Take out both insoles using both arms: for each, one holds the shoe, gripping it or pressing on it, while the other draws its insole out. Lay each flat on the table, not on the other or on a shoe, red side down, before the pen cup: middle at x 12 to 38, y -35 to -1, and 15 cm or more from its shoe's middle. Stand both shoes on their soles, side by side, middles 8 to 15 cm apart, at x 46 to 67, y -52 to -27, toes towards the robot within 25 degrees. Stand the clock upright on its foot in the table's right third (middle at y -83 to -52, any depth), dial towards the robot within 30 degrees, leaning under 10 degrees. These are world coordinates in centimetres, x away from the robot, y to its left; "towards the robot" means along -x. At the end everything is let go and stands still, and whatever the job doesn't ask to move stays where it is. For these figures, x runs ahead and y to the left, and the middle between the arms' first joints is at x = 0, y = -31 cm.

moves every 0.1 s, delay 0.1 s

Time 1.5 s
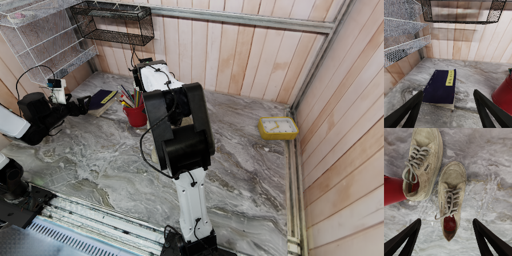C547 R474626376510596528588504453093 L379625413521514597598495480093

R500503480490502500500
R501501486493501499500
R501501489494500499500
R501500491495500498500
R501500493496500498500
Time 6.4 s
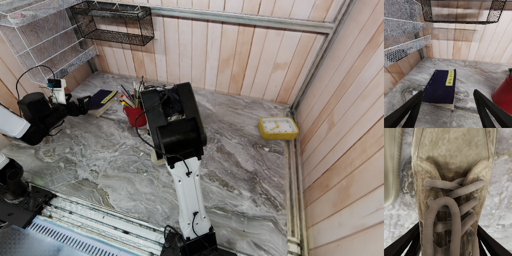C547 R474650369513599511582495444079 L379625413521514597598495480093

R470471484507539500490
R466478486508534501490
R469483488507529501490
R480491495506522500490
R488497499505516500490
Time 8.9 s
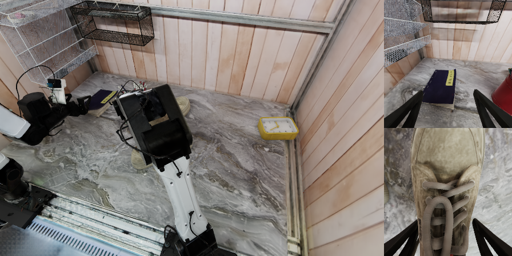C547 R462649360521598506549495413093 L379625413521514597598495480093

R515446521508484496500 L499542486479500510500
R513445529513477498500 L500556475470501515500
R510450530517465500489 L514542462469505519486
R506455532520456502489 L526525454470510521486
R507466522520448502476 L536510450471513523481
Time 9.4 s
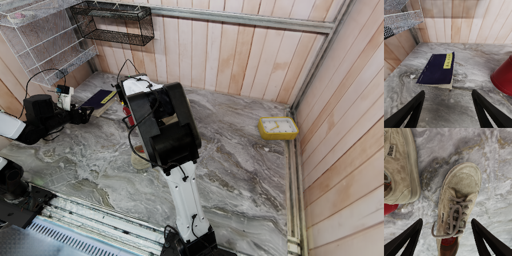C547 R467635369519596522568503426085 L383636406522538590597500476084

R507475514520443502482 L538504451471514524488
R503482508520439504474 L540508446468516527481
R497482508521435505483 L539512442466516528487
R497482510523435507472 L537511439465517529481
R498482508524435507481 L536509439465517530487
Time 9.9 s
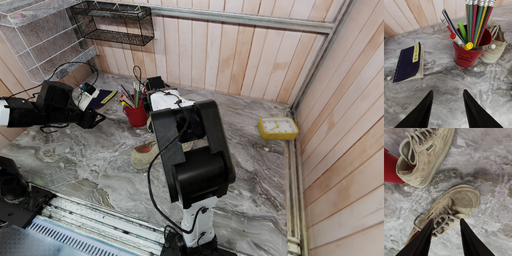C547 R476634368495591540597513482044 L408630388533568566584511447053

R503483510524442507474 L535507440466517530480
R505482511524448507484 L537504439466517530487
R504485515521460506485 L534502440467516529482
R504491515518470505493 L531500442468516529488
R497499510512479505500 L534498451473514525484
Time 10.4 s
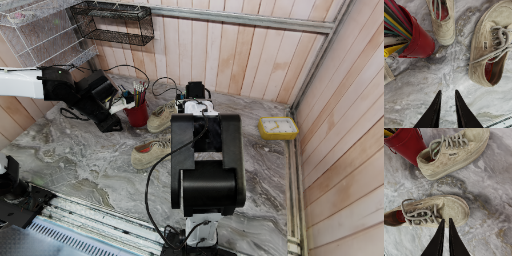C547 R486634371467582546592517536007 L433628369521594528562509422023

R493506505507485505500 L540496459477513520490
R489504501505489505500 L533497470483510514493
R490501501504492504500 L523499478488507511500
R491496502504495504500 L502501485492504509500
R492493503504496504500 L493501489495502508500
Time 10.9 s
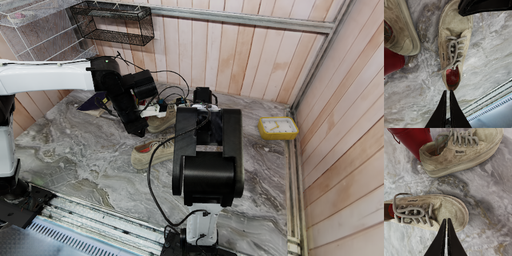C547 R486639371461581544586516548004 L454627360511599507550500413007

R492492503504496505500 L487502491496501507500
R492492502503496505500 L490501493497501506500
R492492502503496505500 L492501494497501505500
R493492502503496504500 L493501495498501505500
R494493502503497504500 L495501496498501504500
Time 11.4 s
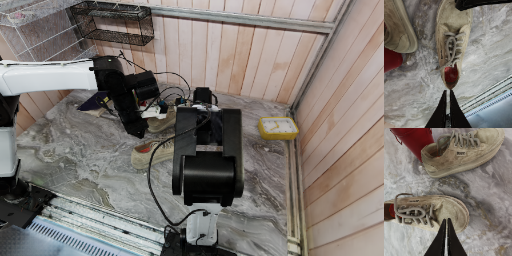C547 R486638371459580544586517549004 L453627358508600504549500413007

R496494502502498502500 L497501497499501503500
R498496502 L498501498
R499497501
R500497501
R500497502
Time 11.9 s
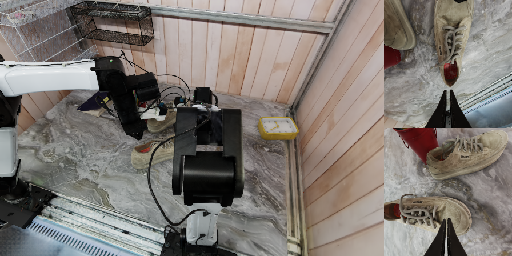C547 R484638372456578545584518551004 L452627357504600503549500413007

R500498501
R500498502
R501498502
R501498501
R501498501
R501498501
R500498501
R500498501
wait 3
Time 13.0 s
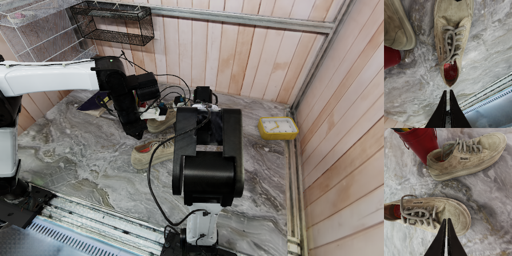C547 R484637372456578545584518551004 L452627357504600503549500413007

hold
R501501502502500500500 L506502502501501497500
R502502505503500500500 L512504503502501495500
R502507505 L514513502502501495500
R502513504 L514522500501501497500
R503519501 L509533499500501499500
R502526498 L506539499
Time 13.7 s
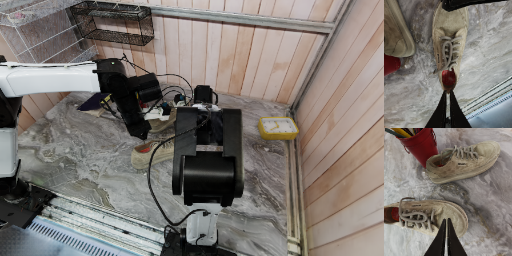C547 R485636374456576549584515552004 L456629358509599505548500412007

R501529495497500501500 L500542499
R500527495497500501500 L498542498500500501500
R500525494497500501500 L496537498500500501500
R500523494497500501500 L497532498499500501500
R500521494496500501500 L497524499499500501510
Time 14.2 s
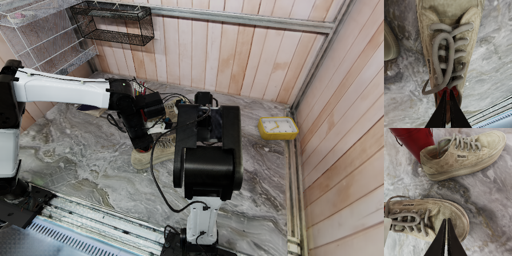C547 R485642374457576548584515552004 L455644357507600504547500412007

R500519494496500501500 L497519499499500501510
R500516494496500501500 L496516499500500501527
R500514494497500501500 L495515498499500502522
R500513494497500501500 L493517497499500503524
R500513494497500501500 L493518497499500503513
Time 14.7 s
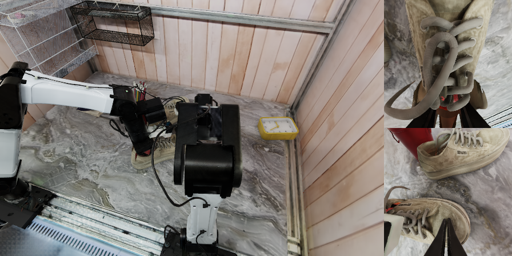C547 R485644374457576548584516552004 L455649357507600504547500412040

R500514493497500501500 L489522496498500504509
R500512494497500501500 L486525494497500506500
R499510495497500500500 L485524494497500506500
R499510495497500499500 L485522494497500507500
R500509495497500499500 L485519494497500506500
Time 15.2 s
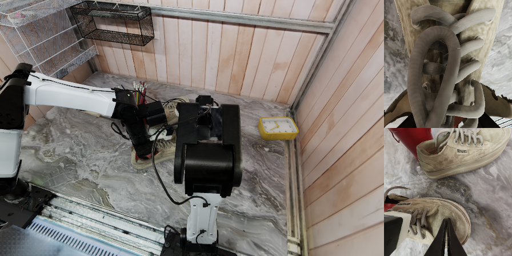C547 R485645374456576548584517552004 L455652357507600504547500412052

R501509495497500499500 L485519494497500506500
R501509495497500499500 L485519494497500506500
R500509495497500499500 L485519494497500506500
R500509495496500499500 L485519494497500506500
R501509495497500499500 L485519494497500506500
R501509495497500499500 L485519494497500506460
R501509495496500499500 L485519494497500506460
R500509495496500499500 L485519493497500506463
R501509495496500499500 L484519492496500507479
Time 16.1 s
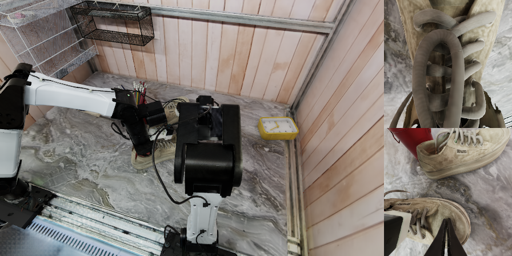C547 R486645374455575548584517552004 L456652358508600505547500412021

R501509495496500499500 L484518492496500507479
R501509495496500499500 L484518492496500507479
R500509495496500499500 L484519492496500507490
R500509495496500499500 L484518492496500507490
R500509495496500499500 L484519492496500507490
R501509495496500499500 L484519492496500507490
R501509495496500499500 L484519492496500507490
R501509495496500499500 L484519492496500507490
R500509495496500499500 L484519492496500507490
R500509495496500499500 L484518492496500507490
R500509495496500499500 L479516490495500510490
R500509495496500499500 L475514489494500512490
R501509495496500499500 L475508489494500514490
R501509495496500498500 L475502489493500515490
R501509495496500498500 L476494490493500516490
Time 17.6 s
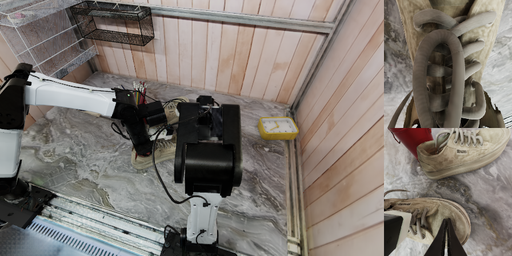C547 R486645374455575548584517552004 L456652358507600504547500412021

R501509495496500498500 L477487490493500515490
R501509495496501498500 L480479492493500513490
R501509495496501498500 L482473493494500512490
R501510495496501498500 L486471495494500510490
R501509495496501498500 L490471497496499508490
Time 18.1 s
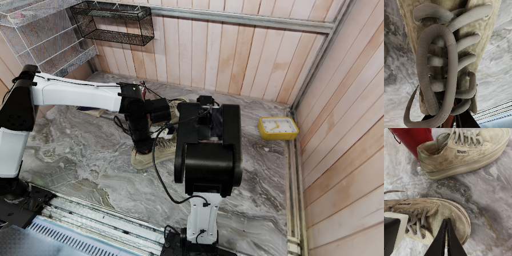C547 R486644374455575548584517552004 L454647357497600500546501411021

R501510495496501498500 L491470497496499506490
R501510494496501498500 L490468496497499505490
R500509495496500498500 L490466496499499501490
R500509494496500499500 L491463497500499499490
R499508493496500499500 L484458494502498496490
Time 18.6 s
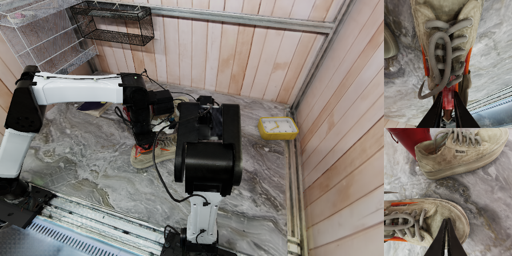C547 R486645374456575549584516551004 L455640357494600498546501411021

R499507493496500499500 L480451492503498493490
R499507493496500499500 L463448484504498492490
R499506494497500499500 L452448478504498492490
R499506494497500500500 L443453474505498494490
R500506494497500499500 L443460474504498495490
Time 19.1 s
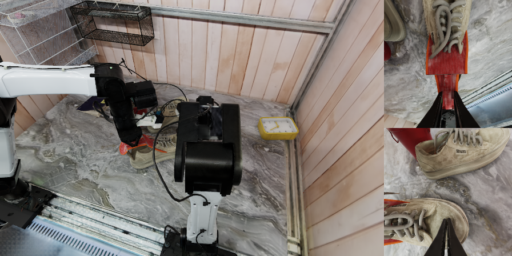C547 R486645374455575548584517552004 L445629352500600499546500411021

R500506494497500499500 L449462474503496494490
R500506494497500499500 L452460474502494492490
R500507493496500499500 L461458472498487489490
R499508491495500499500 L467459470492482487490
R499507487492500500500 L476469474484472487490
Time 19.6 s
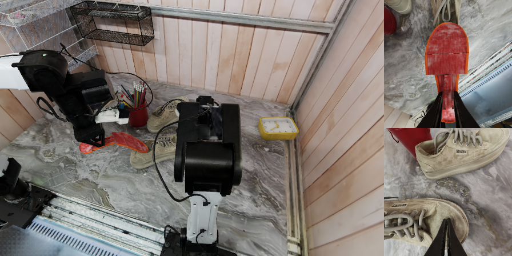C547 R486645374455575548584517552004 L427614341509600501550496414021

R498505482490499499500 L482479478476465489490
R495495479491495499500 L488486482470458492490
R493485476492490498500 L493488486466455494490
R491480471495480495507 L497485487465454494490
R488473469498470494507 L499483488464455493490
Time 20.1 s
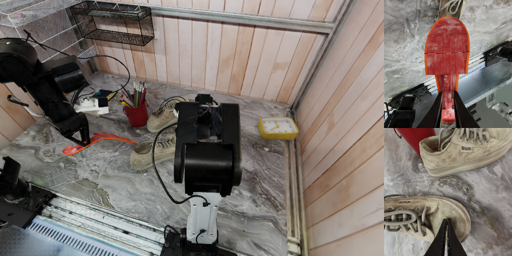C547 R485644371455579542582517555005 L421609335524595480580470448021

R484468476502460494521 L502480489463456492490
R481465483506453496517 L504479489462458492490
R479468485507448497524 L504480490460459492490
R479476482505445497516 L503481490458460493490
R479477480504444497526 L503480493456462493490
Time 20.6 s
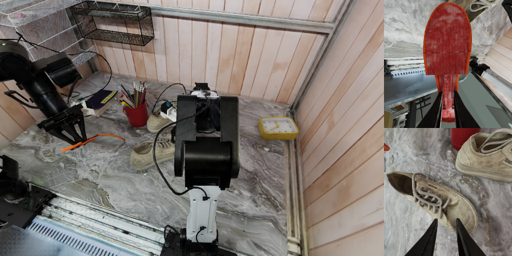C547 R481638366450585518548510587038 L420606333544580459589458514021

R478475482504443497518 L504478495455464491490
R480474485504445497525 L503481499455466491490
R482476486504448496516 L501486501456469491490
R483478490504455497522 L497496500460474492490
R482480494504461497514 L493504499463477494490
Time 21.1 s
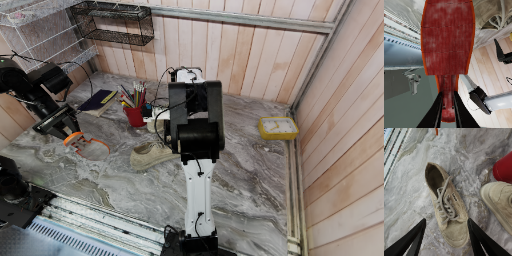C547 R472633365454588488484505599078 L419606334569553451567478571021

R486482496504472499511 L493504497472484495490
R489484497503481500505 L494500497480488495490
R496486495501490501500 L498493498489494495490
R499487497500495501500 L499490498494496495490
R500488497 L500489499496498495490
